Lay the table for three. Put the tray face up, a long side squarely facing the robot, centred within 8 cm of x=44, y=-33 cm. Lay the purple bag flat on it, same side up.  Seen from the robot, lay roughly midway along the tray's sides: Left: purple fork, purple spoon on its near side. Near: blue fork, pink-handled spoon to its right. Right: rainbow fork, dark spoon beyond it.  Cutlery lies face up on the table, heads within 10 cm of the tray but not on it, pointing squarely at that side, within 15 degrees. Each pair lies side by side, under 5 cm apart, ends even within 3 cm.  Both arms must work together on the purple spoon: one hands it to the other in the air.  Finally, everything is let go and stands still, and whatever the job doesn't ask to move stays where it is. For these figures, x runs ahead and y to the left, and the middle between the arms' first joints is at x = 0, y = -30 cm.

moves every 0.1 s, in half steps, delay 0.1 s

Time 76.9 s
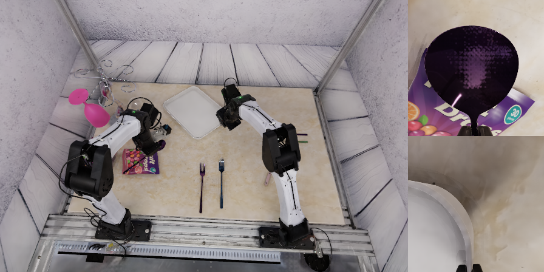C559 R521720400474593526560536429004 L442714357499600499570500428004

R553428506520436517497
R553426506522436517497
R552430508522436517497
R552434508520436517497
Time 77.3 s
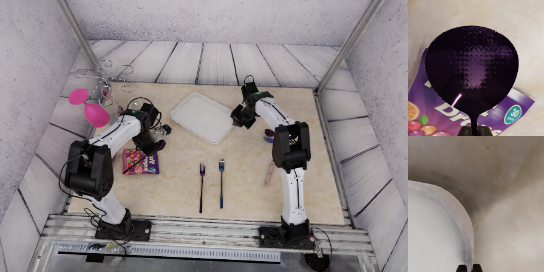C559 R536721400467593517575537445004 L442714357499600499570500428004

R551438510519434519497
R549454509515434519497
R551476497509436518497
R552488487505438516497
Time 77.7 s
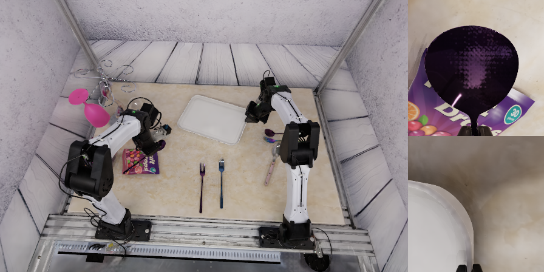C559 R550718403462591513585540467004 L442714357499600499570500428004

R522482482503452518497
R510486482503458518497
R501486484504464520497
R497488489504468520497
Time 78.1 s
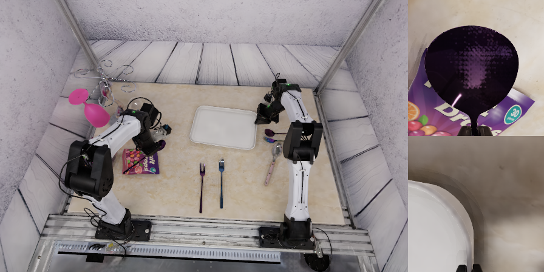C559 R561723403460592504590540484004 L442714357499600499570500428004

R489482488502476520497
R484484491502484520497
R480486490501490517497
R478490491502494515497
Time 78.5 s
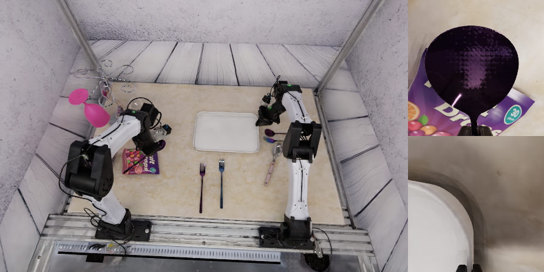C559 R562726403458591501591542494004 L442714357499600499570500428004

R476496490499494516497
R478496491500496515497
R481492494502496513497
R482498492500496513497
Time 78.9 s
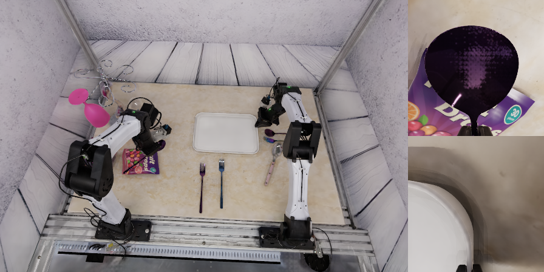C559 R562728402456590500590544495004 L442714357499600499570500428004

R483498493501496511497
R485498493499496508497
R488498492500496506497
R490498493500496506497
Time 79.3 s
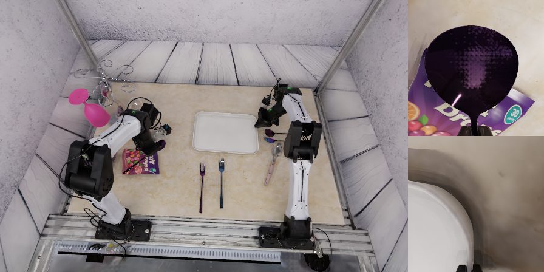C559 R562729402454589501589546495004 L442714357499600499570500428004

R490498493498496506497
R488498492498496506497
R488496492499496504497
R490498493499496504497
R490498493499496504497
R490498493
R490498493499496504525 L512502521500516500497
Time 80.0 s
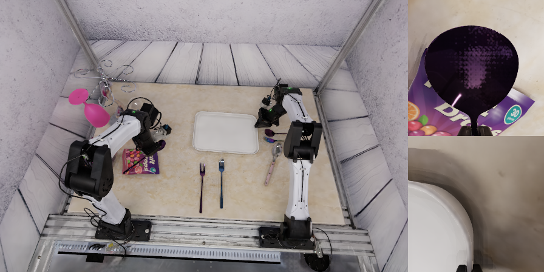C559 R562729402454589501588546495004 L442714357499600499570500428004

R489498494499496504525 L523502541500532500497
R491468495499498504518 L533502561502546501497
R497442497 L537496570503552499497
R499416489 L542492566502558501497
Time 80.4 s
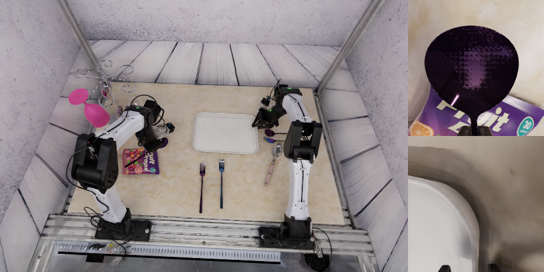C559 R561728402451587500587549496028 L444716364499600498561499421004

R500402485 L541494561500560500497
R500402473 L541496557499560502497
R501386469 L538498554499560502497
R502396482505500497500 L538500554497560501497
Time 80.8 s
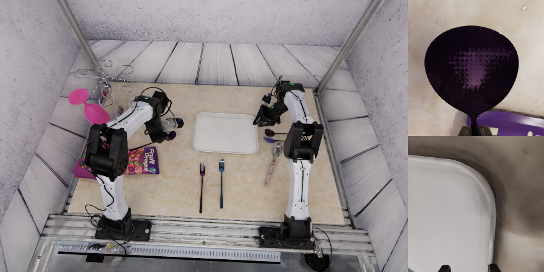C559 R560721400451587497587549494028 L450716376499600500538500407004

R504410489509500497500 L538504554497560501497
R504432495509500497500 L536514551497558501497
R503448497507500498500 L533524542497554503497
R503456497 L525522527495544503497
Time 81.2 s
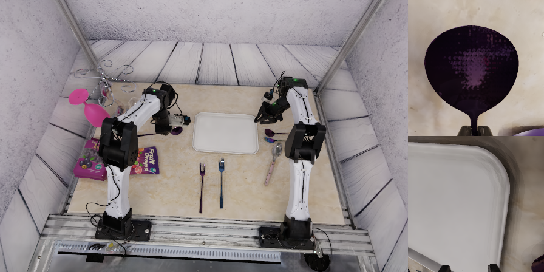C559 R560714398451587498587549495028 L455719386500600501513501401004

R503458497505502497500 L516524509497530501497
R504460501507502498500 L508524501497518501497
R504466501507502498500 L507524498499512502497
R503478503 L507528498500508500497
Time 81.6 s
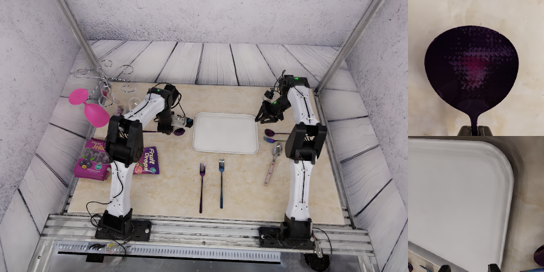C559 R560710398451587499587549496028 L457723389499600499499499400004

R503494503 L508530496497506501497
R504506501 L508530496497506501497
R504510501 L509524499
R502510501 L507522498
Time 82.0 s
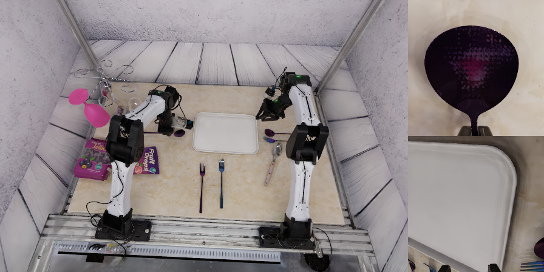C559 R560707398451587501587549497028 L457726389499600499498499400004

R502510501 L508524496
R502508501 L506522495
R502508501 L506520494
R500508500 L506514495
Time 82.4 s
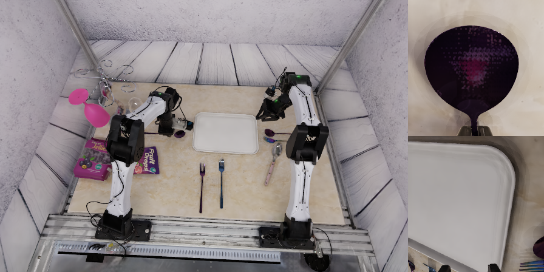C559 R561707398452587501587548497028 L457728389499600499498499400004

R500508500 L506510494
R500508500 L506508494
R500508500 L506508494
R500508500 L506508494
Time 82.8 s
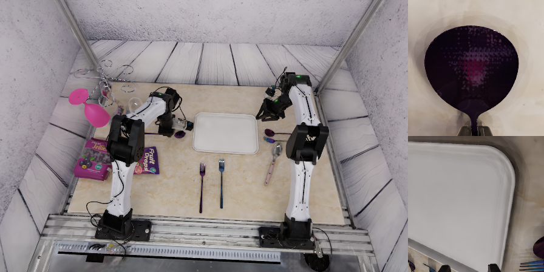C559 R561707398452587501587548497028 L457729389499600500497500400004

R500508500 L506506495
R500508500 L501504496
R499508497
R499508497
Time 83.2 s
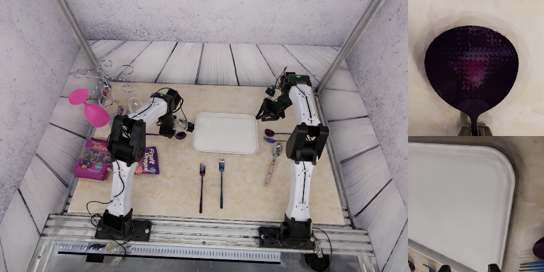C559 R561707398452588501587548497028 L458730388499600499496499400004

R499506497
hold
hold
hold
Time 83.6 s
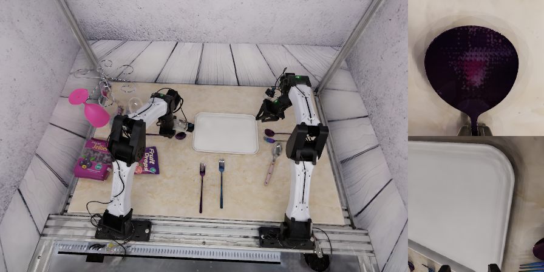C559 R561708398452587500587548496028 L458730388499600498496498400004

R509504478503508490500 L499498502500500500516
R521510454506516481500 L499498502500500500516
R530504438510522474500 L499470502500500500512
R535474461527524467500 L499442502
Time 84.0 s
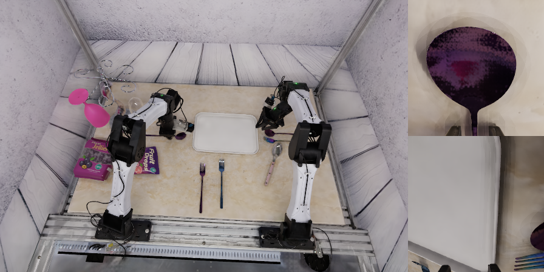C559 R562715389455589494589544489028 L458730388499600498496498400019

R539468477534526465500 L501420503
R538480472530526463500 L501408503
R536492465524526464500 L497408495
R535496461520526462500 L497406491
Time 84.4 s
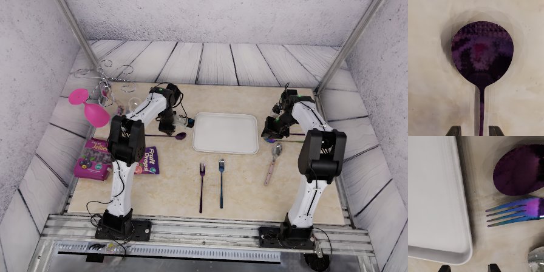C559 R567714378470595505593530481028 L459722390499600499496499400019

R538496460520526462505 L495426488
R540494458520524462505 L495448488
R540498458518524464500 L495468488
R540504458516524463500 L496472492
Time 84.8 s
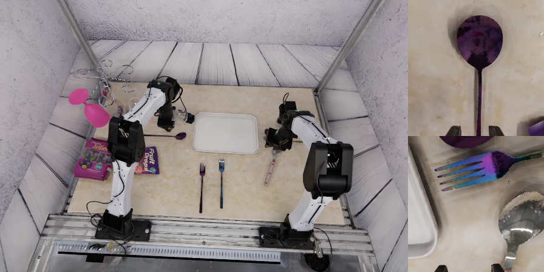C559 R571717366487599510595515471032 L459715390498600498496498400019

R537516463515522467500 L499472497
R532524470513518471500 L500472500
R526516489513514479500 L501472503505500497500
R517514505515510486500 L501476503505500497500
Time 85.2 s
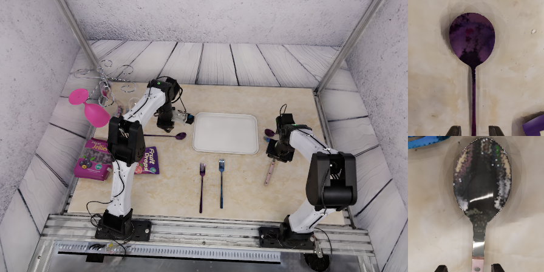C559 R575723357502599510593502463033 L458714389498600496496496400019

R511510518516506490500 L501480503505500497500
R507514517515504492500 L501484503
R505514516513502493500 L501492503
R504514514510500495500
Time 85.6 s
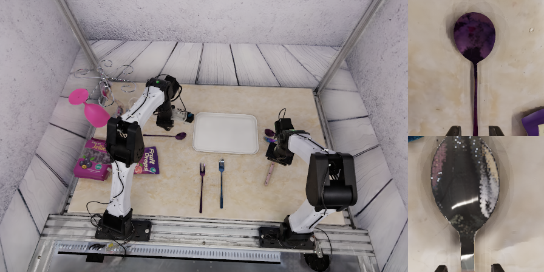C559 R577727357506599514592500461033 L458711389499600498496498400019

R503510511508500496500 L500504500
R501514509506500495500 L500504500
R502516507 L500504500
R503516505 L503504499
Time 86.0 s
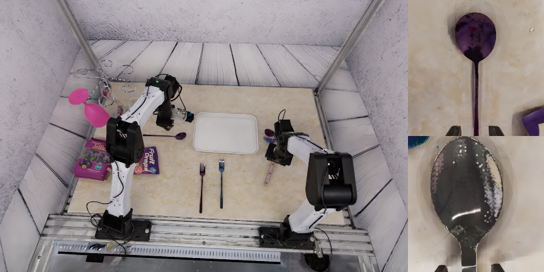C559 R577729358507598516592500460033 L458711389499600499495499400019

R503514505 L501504498
R503512505 L501504498
R503508505 L500504500
R503506503 L501504498
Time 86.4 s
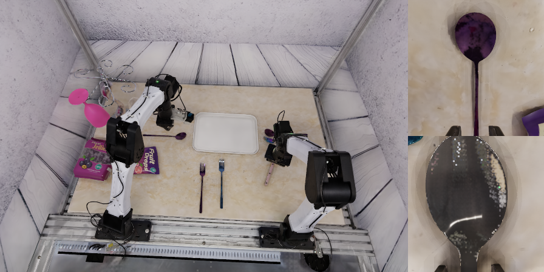C559 R577730358507598516592500460033 L458711389499600499495499400019

R503506503 L501504498
R503506503
R503506503
R503506503
R503506503
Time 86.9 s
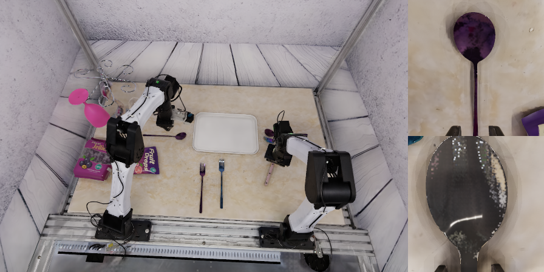C559 R577730358507598516592500461033 L458711389499600498495498400019

R503506503
R503506503
R503506503501500498468
R503506503501500498468
R502506501501500498487
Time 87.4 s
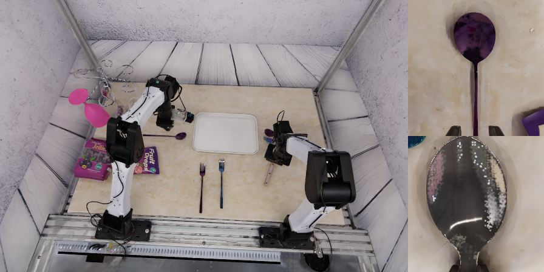C559 R577730358508598517592500461012 L458711389499600498495498400019

R502506501501500498490
R502506501501500498490
R502506501501500498490
R502486501
R502464501
R502440501
R501418503
R490400505504498499490
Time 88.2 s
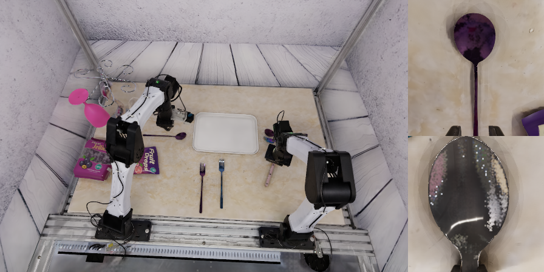C559 R577729357508599514592498461011 L458711389499600499495498400019

R479394500507496498490
R454418481504490499490
R433444466501486498490
R423466459501484498490
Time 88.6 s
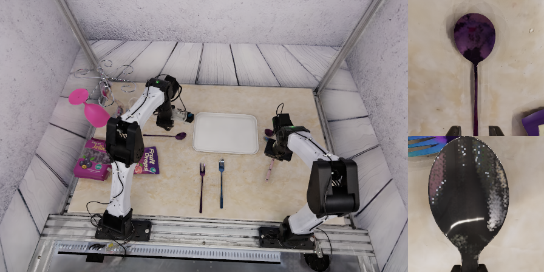C559 R572718357507598517593499464011 L458711389499600499495498400019

R423476459501486498490
R428484456503488499490
R429484459503488499490
R429486461503488499490
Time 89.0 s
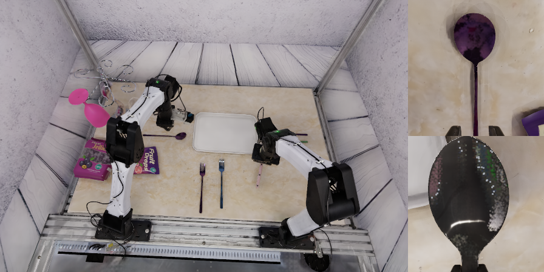C559 R558717351505598517597499476011 L458711389499600499495498400019

R427484464504488499490
R427486464504488499490
R428488463504488499490
R429490465504490499490
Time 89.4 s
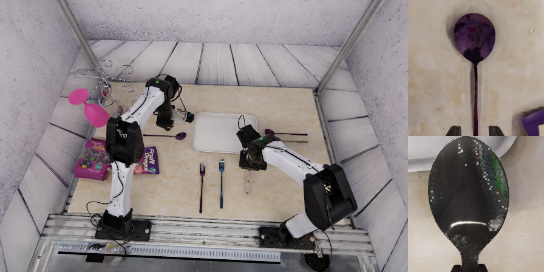C559 R544717345504598517599499486011 L458711389499600499495498400019

R429496465504490499490
R434508471504490499490
R442518477503492499490
R458518487
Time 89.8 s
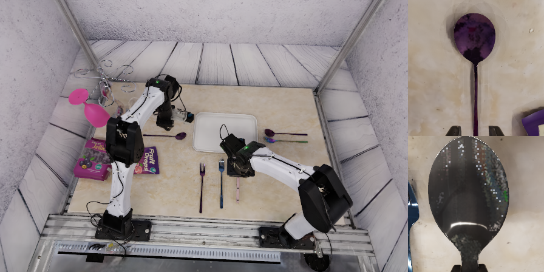C559 R532719338502598517600499496011 L458711389499600499495498400019

R478522497
R491522503506502500490
R498524506
R498522506
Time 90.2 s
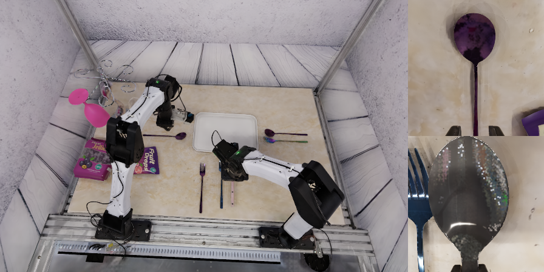C559 R528724336502599517600499497011 L458711389499600499495498400019

R496514507
R496512507
R498508506
R498508506
